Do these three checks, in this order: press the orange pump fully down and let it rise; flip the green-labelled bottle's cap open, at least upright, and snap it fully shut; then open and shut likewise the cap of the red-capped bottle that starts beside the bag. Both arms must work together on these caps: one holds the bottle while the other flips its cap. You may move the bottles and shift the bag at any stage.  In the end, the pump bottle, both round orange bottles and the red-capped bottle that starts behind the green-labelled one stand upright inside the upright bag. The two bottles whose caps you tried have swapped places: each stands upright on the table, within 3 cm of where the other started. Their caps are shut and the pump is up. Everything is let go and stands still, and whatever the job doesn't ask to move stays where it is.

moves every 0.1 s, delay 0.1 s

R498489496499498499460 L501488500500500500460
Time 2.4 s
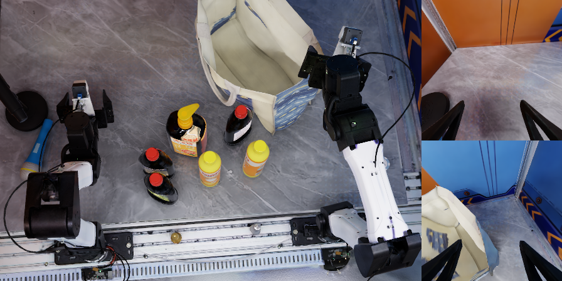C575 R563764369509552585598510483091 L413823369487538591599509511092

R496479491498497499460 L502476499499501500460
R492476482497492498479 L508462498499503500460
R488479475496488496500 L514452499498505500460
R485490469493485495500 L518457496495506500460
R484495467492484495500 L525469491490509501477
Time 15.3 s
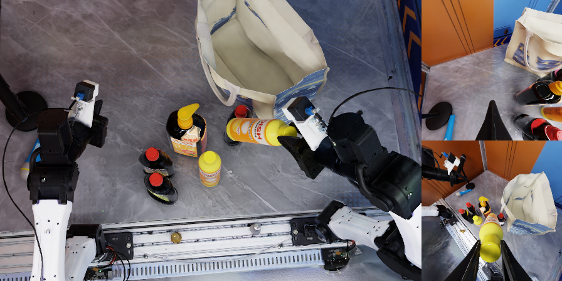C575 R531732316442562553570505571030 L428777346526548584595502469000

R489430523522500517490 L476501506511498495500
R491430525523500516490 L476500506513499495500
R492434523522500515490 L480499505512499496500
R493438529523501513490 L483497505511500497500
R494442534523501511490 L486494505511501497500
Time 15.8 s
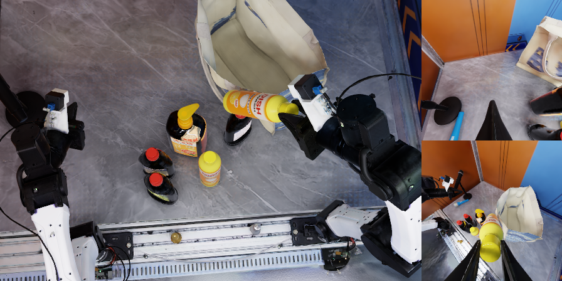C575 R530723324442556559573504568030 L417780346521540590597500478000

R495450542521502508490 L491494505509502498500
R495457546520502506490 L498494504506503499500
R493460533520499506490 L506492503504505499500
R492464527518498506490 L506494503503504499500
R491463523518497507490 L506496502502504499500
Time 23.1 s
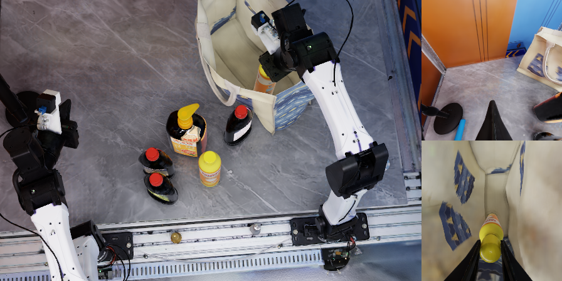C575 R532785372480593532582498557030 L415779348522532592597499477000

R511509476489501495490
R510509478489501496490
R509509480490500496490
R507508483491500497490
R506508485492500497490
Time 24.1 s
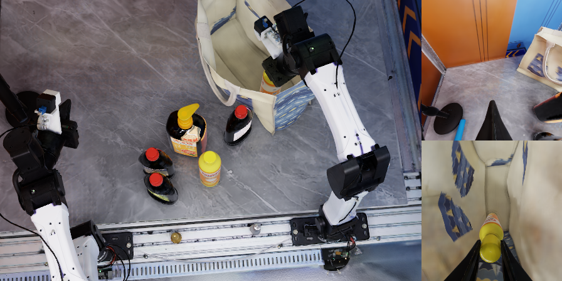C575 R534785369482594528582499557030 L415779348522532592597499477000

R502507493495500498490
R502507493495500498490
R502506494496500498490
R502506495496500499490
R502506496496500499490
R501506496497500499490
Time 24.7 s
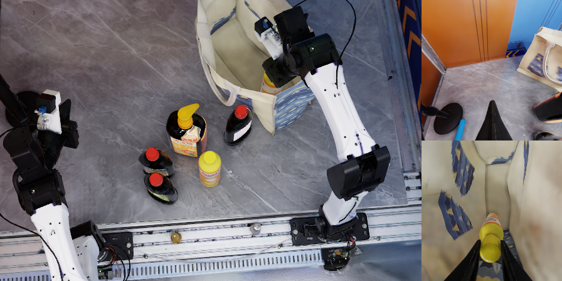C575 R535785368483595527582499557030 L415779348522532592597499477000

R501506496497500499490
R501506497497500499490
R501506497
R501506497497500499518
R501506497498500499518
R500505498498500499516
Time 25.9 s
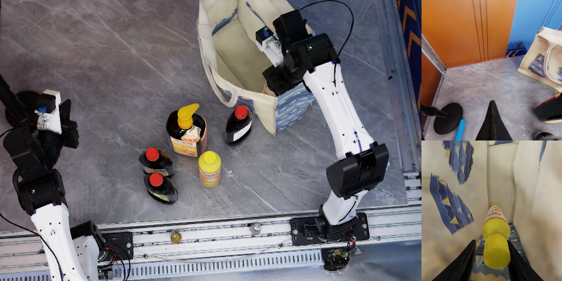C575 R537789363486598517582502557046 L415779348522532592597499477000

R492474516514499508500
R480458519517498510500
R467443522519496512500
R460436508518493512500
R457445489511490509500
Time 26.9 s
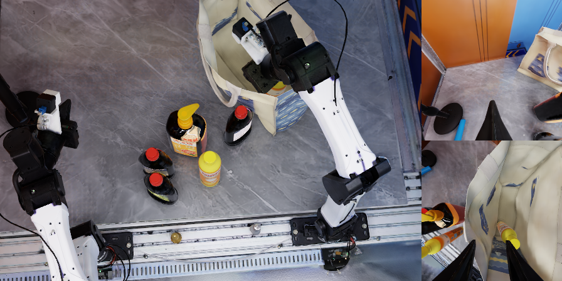C575 R520765357470589534573498569046 L415779348522532592597499477000

R485490453502494503500
R484497457501494501500
R484502460500495500500
R482503461500495500500
R490502475
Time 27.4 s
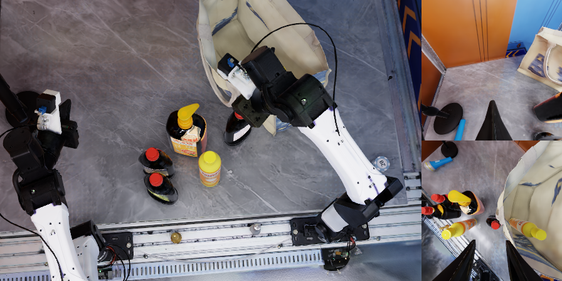C575 R511765338466590529563499578046 L415779348522532592597499477000

R491502475501498501500
R490503472501498500500
R486505464501496500500
R488501474501497502500
R491502478501498502500
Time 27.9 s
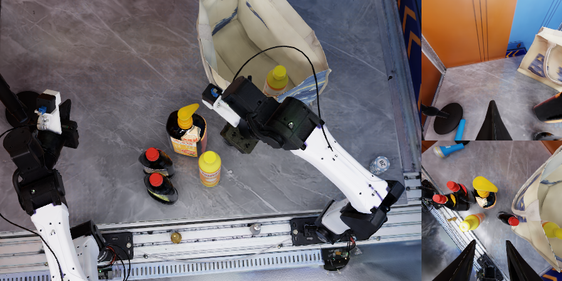C575 R506768324467592523555499583047 L415779348522532592597499477000

R491503480501499502500
R489504477501498501500
R487503478501498502500
R490501485502499502500
R492502492502501503500
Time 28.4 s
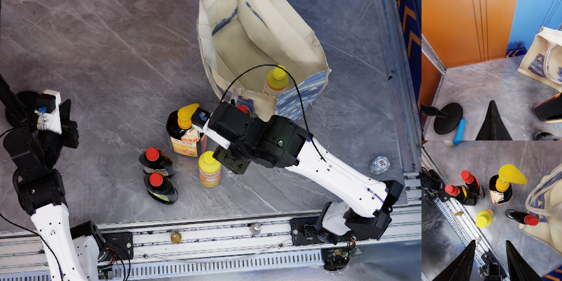C575 R502772315468593519551500586047 L415779348522532592597499477000

R493502495502501503500
R493503497502501503500
R493501498502501504500
R493501498502500504500
R493501498502500504500
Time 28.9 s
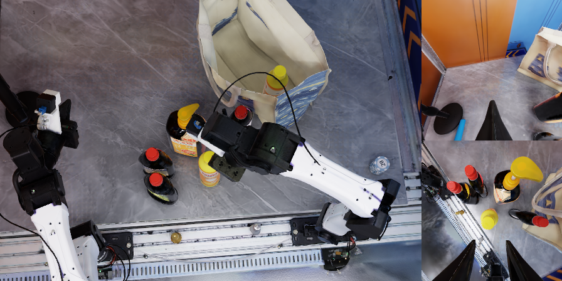C575 R501775313470594518551500586047 L415779348522532592597499477000

R492501497503500504500
R494499498503500504500
R495497500503501504500
R497494502503501505500
R497494502503501505500
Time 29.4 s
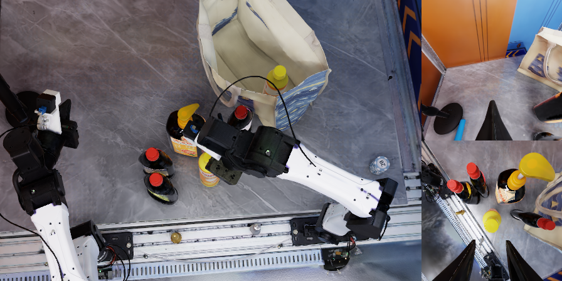C575 R499777312470594518550500587047 L415779348522532592597499477000

R498494501502501504500
R498494501502501504500
R498495501502501503500
R498497501
hold
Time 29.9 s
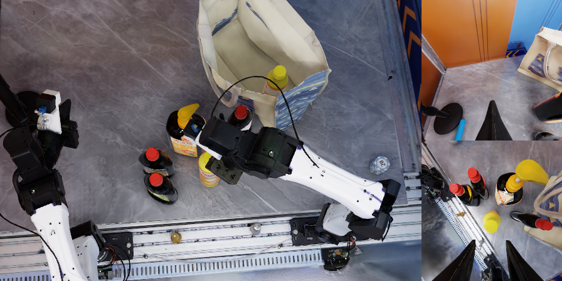C575 R499775312467592520550500586047 L415779348522532592597499477000

hold
hold
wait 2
R497510502
R494517504
R492520506
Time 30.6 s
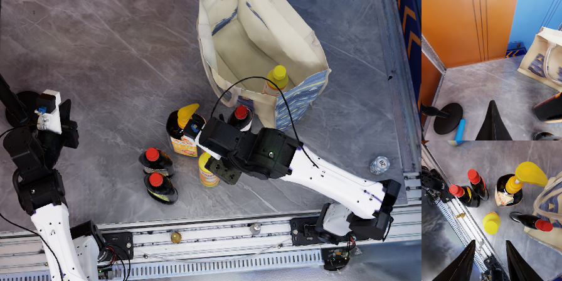C575 R498778313468593520550499586047 L415779348522532592597499477000

R491513506
R491509506
R492509506
R493509505
R494509505
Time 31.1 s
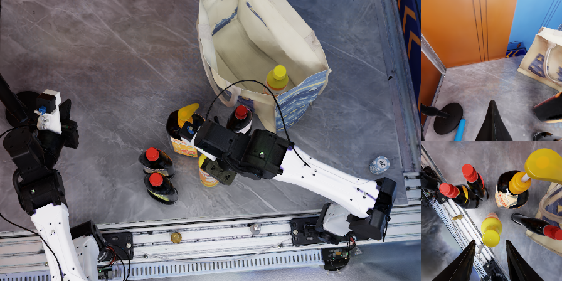C575 R496783314467592520550499586047 L415779348522532592597499477000

R494508505
R496507504
R496506504
R496507504
R496506503
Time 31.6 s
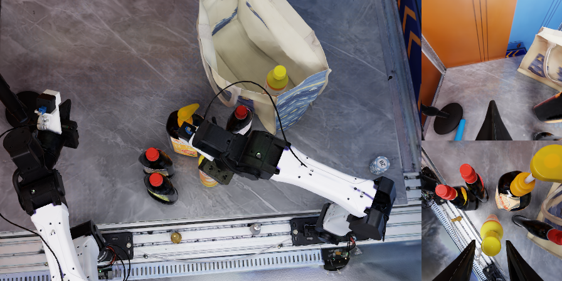C575 R495785314466592520550499586047 L415779348522532592597499477000

R497505503
R498503502
R499503502
R499503502
R499503502
R499503502
R499503501
R499502501
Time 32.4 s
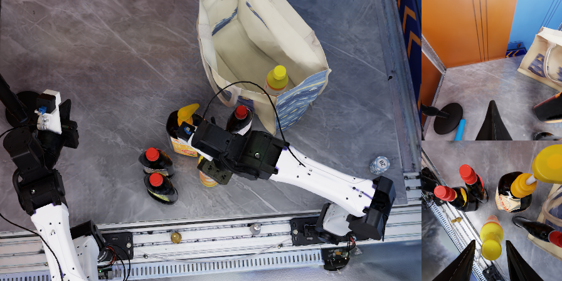C575 R494786315467592520550499586047 L415779348522532592597499477000

hold
hold
hold
R500500500500500501460
R500500500500500501460
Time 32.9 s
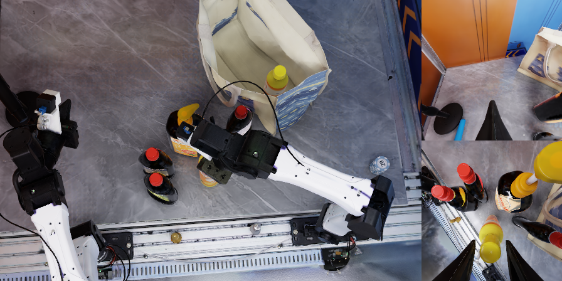C575 R494786315467592520550499586029 L415779348522532592597499477000

R500500500500500500472
R500500500500500500472
R500500500500500500472
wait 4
R496486502502500504490
R492472504503500508490
R502451503505501510490
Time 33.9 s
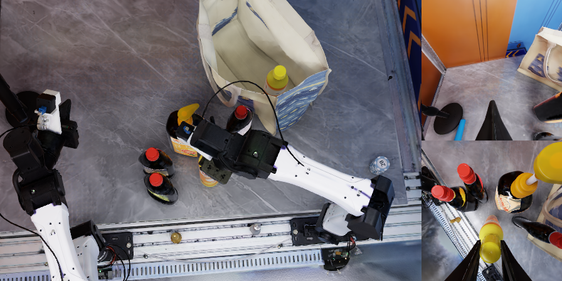C575 R494786315467592520550499586029 L415779348522532592597499477000

R512430501506501512490
R523416500509502517490
R519431499509501515490
R527433496510501517490
R532431496511501518490
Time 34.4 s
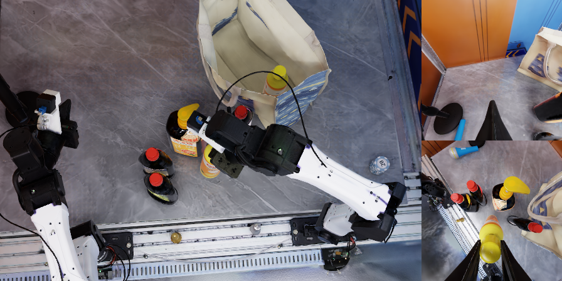C575 R500769315460588525552500585029 L415779348522532592597499477000

R536422499513502522490
R526431500513502520490
R523426501515501523490
R522424504516501524490
R522415510518503527490
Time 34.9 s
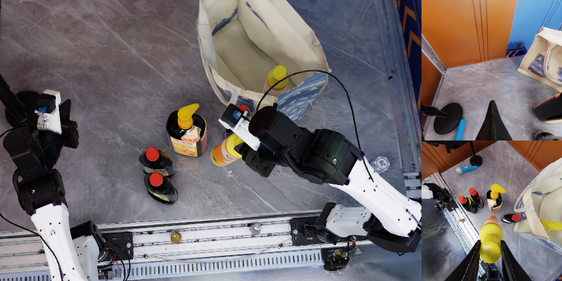C575 R513752316450580533556501583029 L415779348522532592597499477000

R515426508517502524490
R513420508519501526490
R509421510519500526490
R507415515520500528490
R500429513519499523490
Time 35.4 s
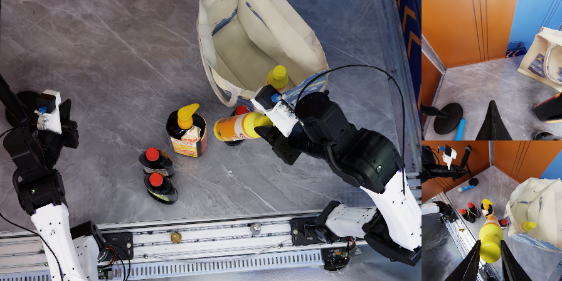C575 R522733322441565547563502577029 L415779348522532592597499477000

R496434514519498521490
R495435517520498520490
R498432525521500521490
R502429531523502520490
R503435534524502517490
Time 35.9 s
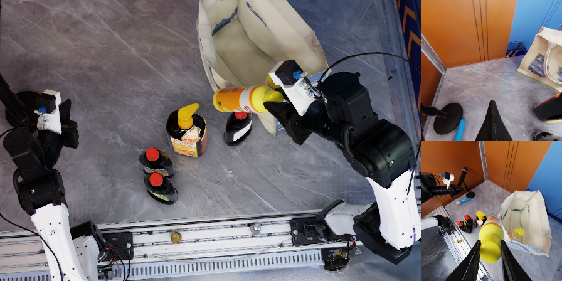C575 R525725332439557555569504572029 L415779348522532592597499477000

R502440536524502514490
R500451537521501511490
R499457536520501509490
R496456524520498509490
R494458520520498509490
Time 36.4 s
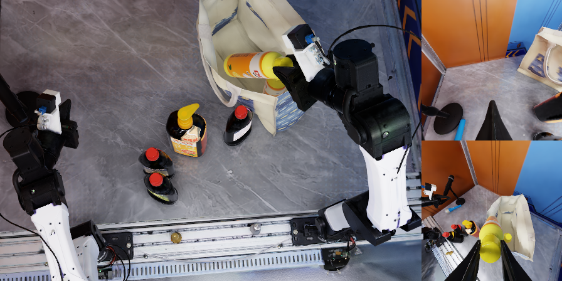C575 R530725347445557561576503565030 L415779348522532592597499477000

R493459517519497509490
R492460518519497509490
R492462519518497509490
R490463518518497509490
R490462516518497509490
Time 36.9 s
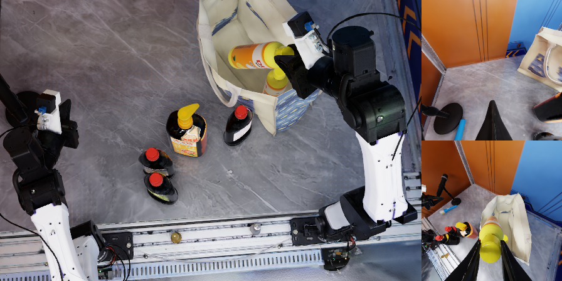C575 R531728353447559561577503564030 L415779348522532592597499477000

R489461513518497509490
R490459513519497509490
R491459513519497509490
R491460513518497509490
R491460514518497509490
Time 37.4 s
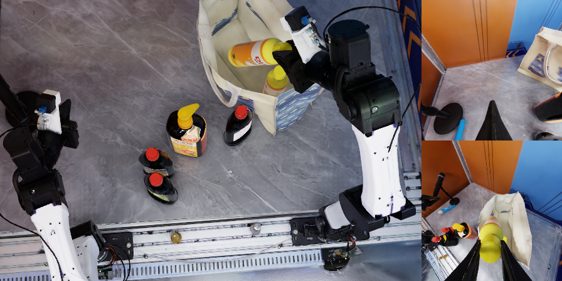C575 R530730356448560561578504563030 L415779348522532592597499477000

R490459511518497509490
R490458508519497509490
R490456506519496509490
R491455505520496509490
R491453503520496509490
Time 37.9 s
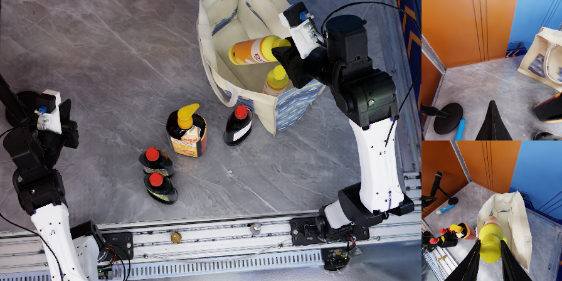C575 R530732358448561560578504562030 L415779348522532592597499477000

R491453503520496510490
R492454503519497509490
R493457502518497508490
R496462501516498507490
R497469502513499506490
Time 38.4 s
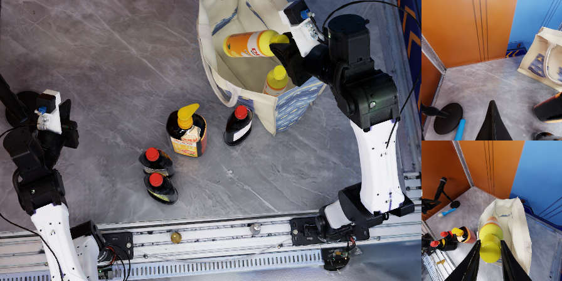C575 R528726358444553563576503565030 L415779348522532592597499477000

R498477503510500504490
R498486506507501502490
R499494508504501501490
R500499507
R501502506
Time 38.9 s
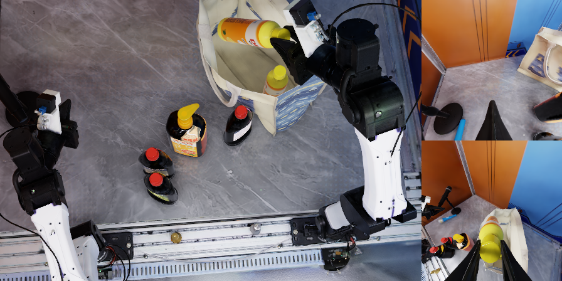C575 R528719358441544568575499566030 L415779348522532592597499477000

R500504504
R501505503
R500505503
R499514516497502498490
R497522528496503497490
R497521526496503497490
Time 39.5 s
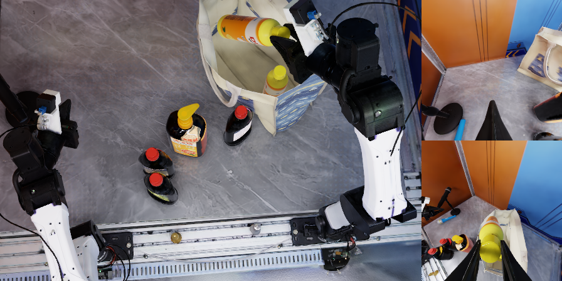C575 R528720360442545568575499566030 L415779348522532592597499477000

R495525532495503497490
R495527534495503497490
R494527536496503497490
R493531538495503497490
R493534538494504496490
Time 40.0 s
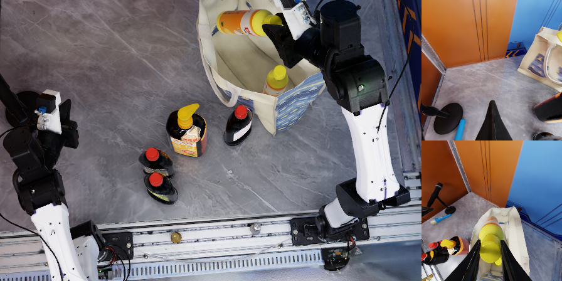C575 R525730372445551566577500563030 L415779348522532592597499477000

R494534536494503496490
R494536533493503495490
R495538531492503495490
R495539528492503494490
R499542522490503492490
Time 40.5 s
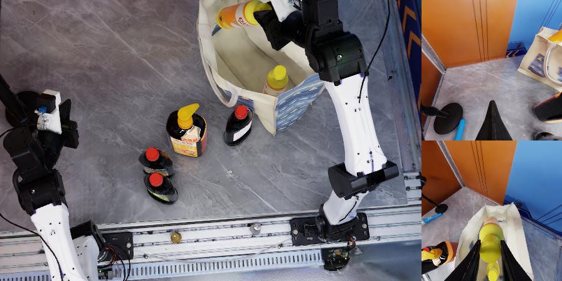C575 R523744385451559564580501560030 L415779348522532592597499477000

R502544517488503491490
R504540511488503491490
R509541500485503489490
R515543489482503487490
R515535484484502488490
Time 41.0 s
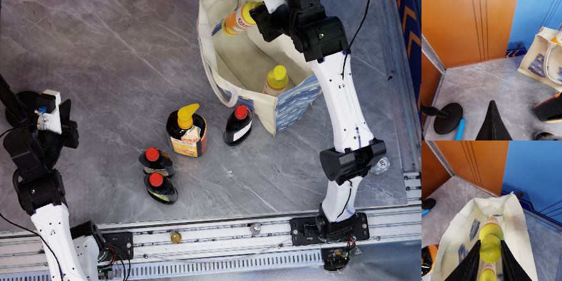C575 R523759392459571558583502556030 L415779348522532592597499477000

R519538477482502487490
R521542472481501486490
R522544471481501486490
R522550468480501487490
R521545466482501488490
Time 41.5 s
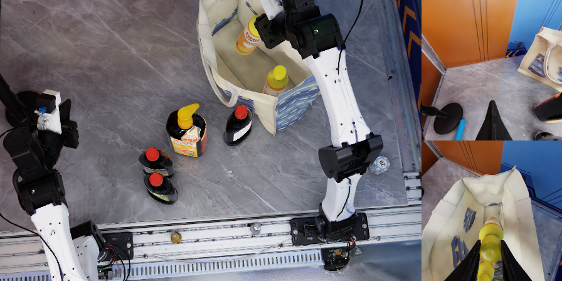C575 R527771390469582548584500554030 L415779348522532592597499477000

R520534466485500490490
R518520469489500492490
R516509473493500494490
R515505475494500495490
R514507476494500495490
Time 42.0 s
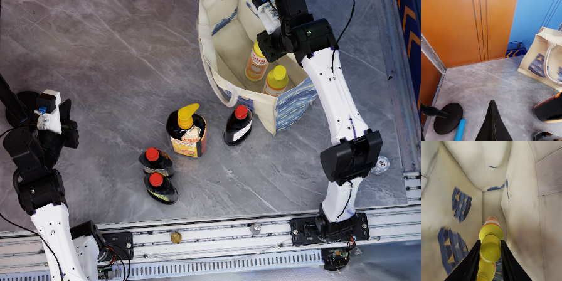C575 R530782385474588540584500554030 L415779348522532592597499477000

R513510477493499495490
R513512477492499495490
R513512477492500495490
R513511477492500495490
R513509477492500495490
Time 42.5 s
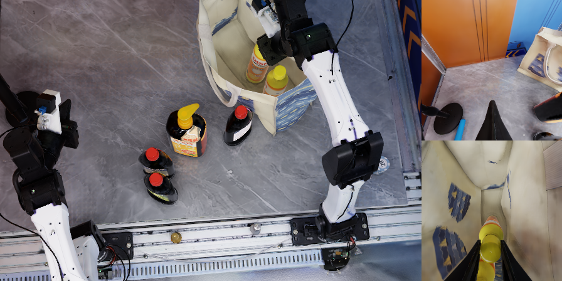C575 R530785385474588541584500554030 L415779348522532592597499477000

R513508477492500495490
R513508477491500495490
R513508477491500495490
R513508477491500495490
R513508477491500495490
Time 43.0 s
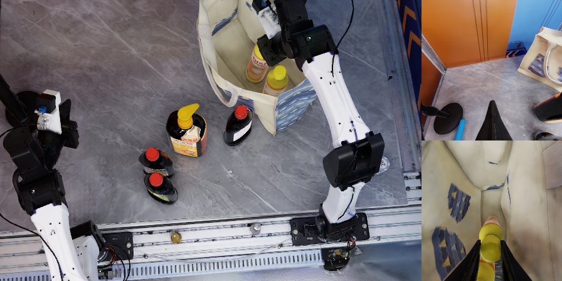C575 R530785385474587541584500554030 L415779348522532592597499477000

R513508477491500495490
R512508478491500495490
R511508479491500495490
R509508480491500496490
R506508483492500497490
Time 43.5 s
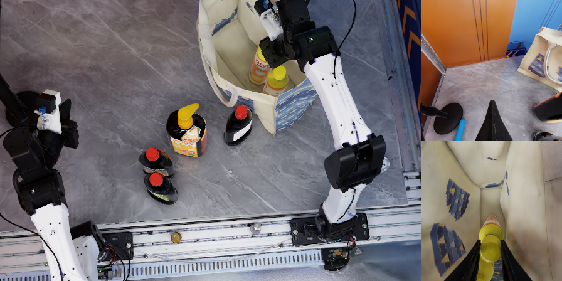C575 R532785383476589540584498554030 L415779348522532592597499477000

R504508486493500498490
R503507489494500498490
R502507492495500498490
R501507494496500499490
R501506495496500499490
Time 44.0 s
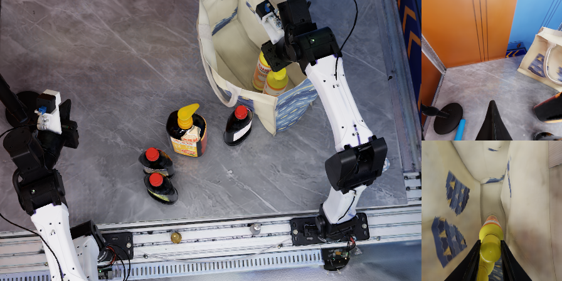C575 R533785380477590537584499554030 L415779348522532592597499477000

R501506495496500499490
R501506495496500499490
R501506496496500499490
R500506496496500499490
R500505497497500499490
R500505498
R499505499
R499505500
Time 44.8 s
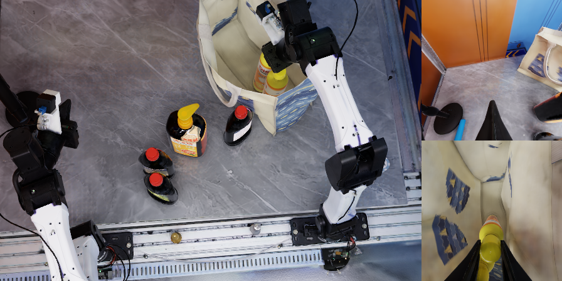C575 R533785379478590536584499554030 L415779348522532592597499477000

R499505500
R500504501
R500504501499500500518
R500504501499500500518
R499504501499500500516
R498502505
R498501506
R498500506
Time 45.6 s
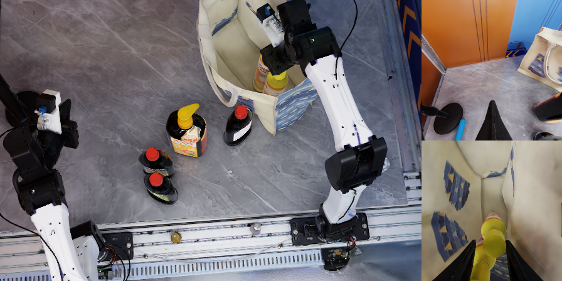C575 R534787378479592533584500554046 L415779348522532592597499477000

R498499505
R498499504
R498489503505500503500
R498480500508500505500
R493462489511499507500
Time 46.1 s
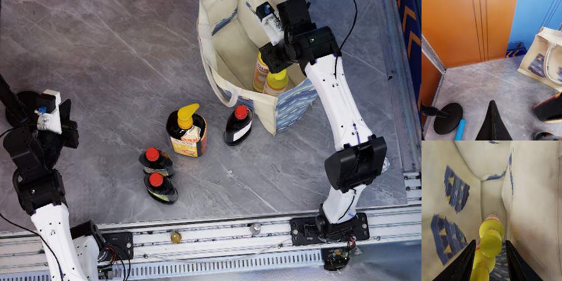C575 R533786380477591536584500554046 L415779348522532592597499477000

R490443477514499508500
R483439469513499508500
R476446465510499506500
R474459465505499504500
R485476475
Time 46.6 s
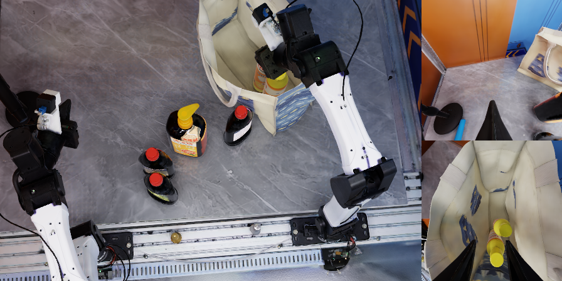C575 R525769371468583546582500558046 L415779348522532592597499477000

R487482474
R485483471501503500500
R478478466503502500500
R485478472503502501500
R488479474504504501500
